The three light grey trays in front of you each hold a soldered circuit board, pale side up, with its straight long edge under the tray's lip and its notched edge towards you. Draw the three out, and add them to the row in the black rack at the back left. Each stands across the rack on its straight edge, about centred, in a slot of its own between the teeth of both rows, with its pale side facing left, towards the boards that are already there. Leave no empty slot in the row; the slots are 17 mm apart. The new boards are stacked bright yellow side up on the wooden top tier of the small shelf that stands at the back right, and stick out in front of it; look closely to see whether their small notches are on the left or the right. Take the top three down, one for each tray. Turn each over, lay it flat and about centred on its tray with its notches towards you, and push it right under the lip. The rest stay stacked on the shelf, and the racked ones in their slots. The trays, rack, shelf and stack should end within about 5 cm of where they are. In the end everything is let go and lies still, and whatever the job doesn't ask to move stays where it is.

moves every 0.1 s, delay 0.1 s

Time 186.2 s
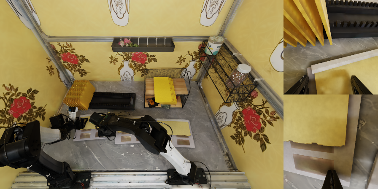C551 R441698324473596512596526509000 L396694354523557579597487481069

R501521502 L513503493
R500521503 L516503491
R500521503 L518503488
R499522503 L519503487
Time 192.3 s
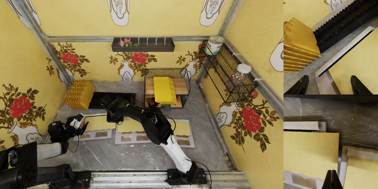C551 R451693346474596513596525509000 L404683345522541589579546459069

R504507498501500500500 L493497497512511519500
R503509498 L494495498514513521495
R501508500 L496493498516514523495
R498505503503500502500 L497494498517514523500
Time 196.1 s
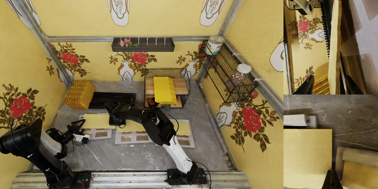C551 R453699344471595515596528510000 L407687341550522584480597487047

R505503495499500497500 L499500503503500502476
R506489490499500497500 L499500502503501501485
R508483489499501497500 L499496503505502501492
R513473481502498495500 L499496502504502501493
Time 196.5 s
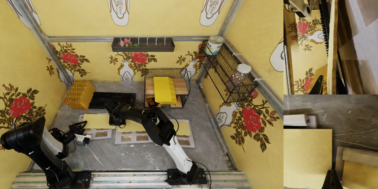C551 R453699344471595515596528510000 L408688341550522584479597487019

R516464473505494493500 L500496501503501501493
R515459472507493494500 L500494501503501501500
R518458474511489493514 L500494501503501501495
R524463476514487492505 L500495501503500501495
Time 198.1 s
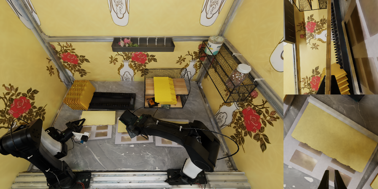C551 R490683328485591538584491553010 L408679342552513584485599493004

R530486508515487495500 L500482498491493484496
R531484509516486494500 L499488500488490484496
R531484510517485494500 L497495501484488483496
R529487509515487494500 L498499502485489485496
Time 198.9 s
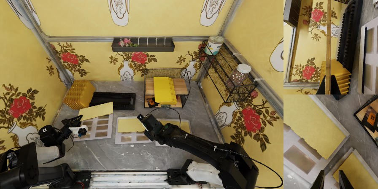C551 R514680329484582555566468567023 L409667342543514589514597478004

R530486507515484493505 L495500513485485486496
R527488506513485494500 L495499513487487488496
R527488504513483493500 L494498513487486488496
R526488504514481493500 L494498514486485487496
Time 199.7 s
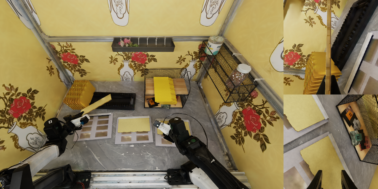C551 R539677331483570570546443568032 L411666347529528591543582461004

R515489501511480494500 L495492514490485490496
R513490500511477494500 L496493515488484488496
R523492500513478493507 L498490519487483486496
R522489499514475493507 L497488520487481485496
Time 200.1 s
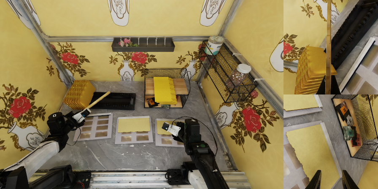C551 R551676332482565574536435567035 L412664351523537590557570457004

R517487499515472493507 L496493519485481484496
R514486500516471493500 L496497518484481484496
R501486501513475495500 L495498517484481484496
R490482503512480497500 L496498517484481484496
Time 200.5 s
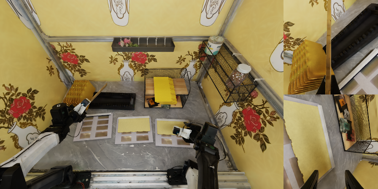C551 R564677331477560576524428565043 L412660357516546587573554458004

R485479504511484498500 L496498516484481484496
R489480504508490499500 L495499515484481484496
R493482504506493500500 L492501513485482485496
R494484504505495500500 L491503512485482485496
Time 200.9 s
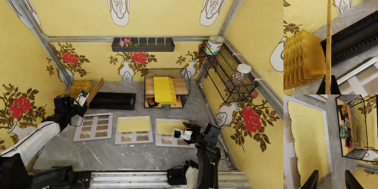C551 R562676331469557576514424563043 L412659362511558581587533465004

R496488503504497501500 L488506510485483485496
R497495501 L485508509485483485496
R498498500 L487506506489487490496
L489507505490488490496
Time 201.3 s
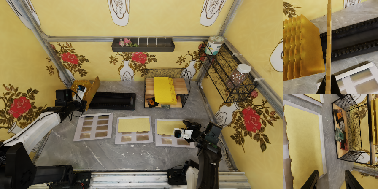C551 R561673332466553577512421560043 L409660365508568573596514476004

L492507505491490490496
L491505507492490490496
L492505508493491491496
L495505507494492492496
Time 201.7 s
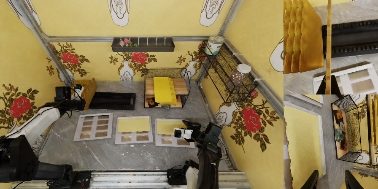C551 R561672332466553577512421560043 L406663366508575566599501486004

L496506507494493493496
L495506507494493493496
L495503507496495495496
L496500506498497497496
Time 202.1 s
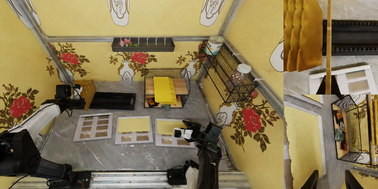C551 R561672332466553577512421560043 L405666366510579560600492494004

L498498506
L499497506
L498497507
L498497507
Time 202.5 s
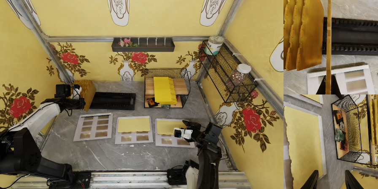C551 R561672332466553577513421560043 L405666366511580559599489496004

L498497507
L498498505
L498499503
L498499502
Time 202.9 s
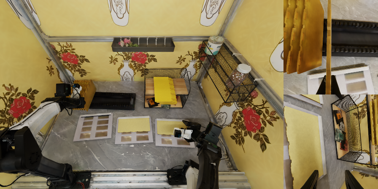C551 R561672332466553577513421560043 L405666367511580559599489496004

L499499502
L499499502
hold
hold
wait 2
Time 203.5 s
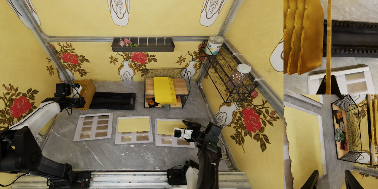C551 R561672332466553577513421560043 L405665368511580560599490496004

hold
hold
L498507499
L496514499499501500496
L495521498
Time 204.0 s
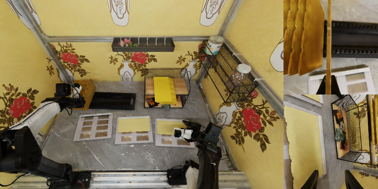C551 R561672332466553577513421560043 L405665368510579561599490496004

L496527496497502500496
L499527494497502499496
L502522496
L503519496
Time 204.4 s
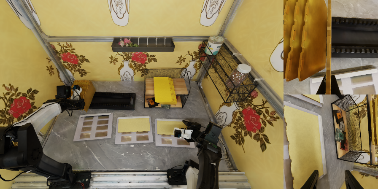C551 R561672332466553577513421560043 L402671368509580559600492496004

L504518497
L502516500
L500512502
L499508504
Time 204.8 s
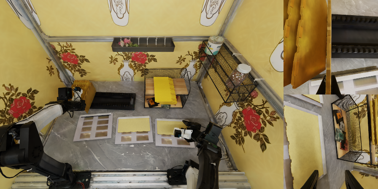C551 R561672332466553577513421560043 L402675369509580560600492495004

L498506505
L496505507
L495505508
L494505508
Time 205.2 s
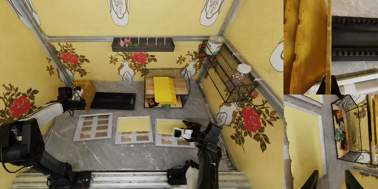C551 R561672332466553577513421560043 L402676372511579560599490494004

L494504507
L494504504
L497504503
L500504504
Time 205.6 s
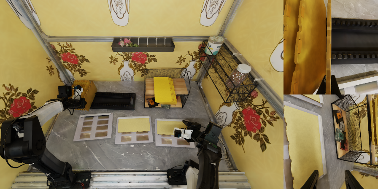C551 R561672332466553577513421560043 L401676374513579559599489493004

L503504505500499501496
L503504505
L501504504
L501503502
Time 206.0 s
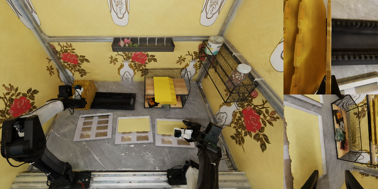C551 R561672332466553577513421560043 L401676374513579559599489493004

L500503501
L500503501
L500503500
L500502500
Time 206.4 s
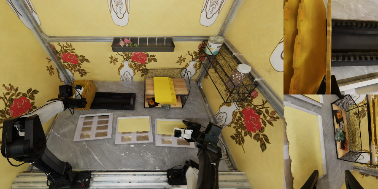C551 R561672332466553577513421560043 L402676375513579560599489493004

L500502499
L500502499
L500502499
L500502499
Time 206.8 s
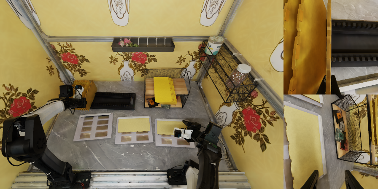C551 R561672332466553577513421560043 L402676375512579560599490494004

L500502499
L499502499
L500502499
L499502499
L500502499
L500502497
L500503496499499499496
L500503494499499498496
L500504493498499497496
L501504493498499497514
L502504493499500498511
L502504493499500498508
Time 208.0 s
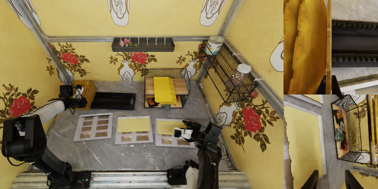C551 R561672332466553577513421560043 L401676375511579560599489495011

L503504493
L504502494499501497500
L504500495500502497500
L502491484
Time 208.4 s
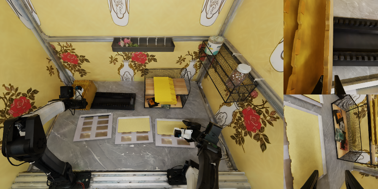C551 R561672332466553577513421560043 L401678374511580559599489496015

L499483472
L497474464
L497467462503502501500
L510469468505506504500
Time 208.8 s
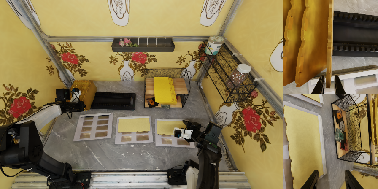C551 R561672332466553577513421560043 L400674367512579559599487497015

L521476472507510507500
L533481483510513510500
L540481492513515513500
L541478502517516515500
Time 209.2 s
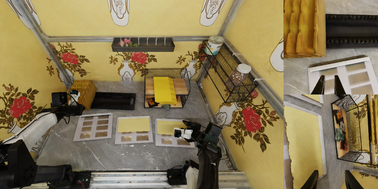C551 R561672332466553577513421560043 L407667358513576564599492488015

L538474506520515516500
L537472508522514517500
L536470508523513517500
L536469509524513517500
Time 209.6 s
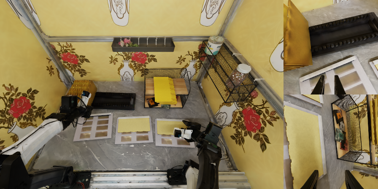C551 R561672332466553577513421560043 L422664357517567572595508470015

L536468509524513516500
L536467509524513516505
L537466509524513516505
L538467508524513516500
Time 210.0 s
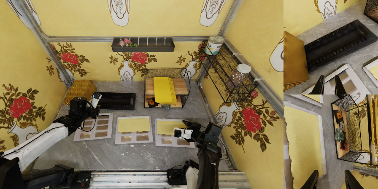C551 R561672332466553577513421560043 L435659358521556580586528458018

L539468508525513515500
L539471509524513515500
L539474509523513515500
L540475510523513515500
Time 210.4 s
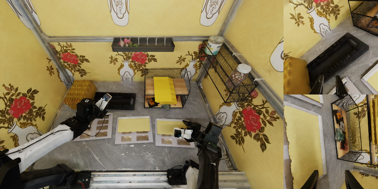C551 R561672332466553577513421560043 L448653359528543586574548452019

L542474509524513515500
L544473509524513515500
L545471509525514514500
L545467511525514513500
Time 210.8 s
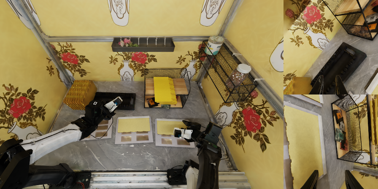C551 R561672332466553577513421560043 L461652360536533587557566451019

L546463512526514512500
L549463511526515512500
L550466509526516512500
L551469508526517512500
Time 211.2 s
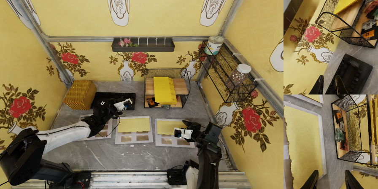C551 R561672332466553577513421560043 L474649363545523586539582458019

L551470507525517512500
L552470506525517512500
L553470505525518512500
L539474502519513508500
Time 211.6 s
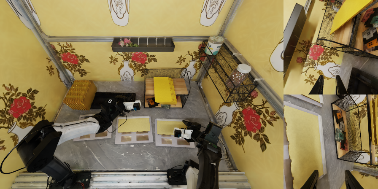C551 R561672332466553577513421560043 L488646366556514582521593469019

L536478501517512508500
L533481500516511508500
L535481501516512507500
L527485499512509505500
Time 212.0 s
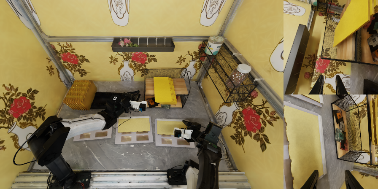C551 R561672332466553577513421560043 L498642368564509576510598481019

L523487498511508505500
L522487498510507504500
L523487499510507503500
L521488499508507503500
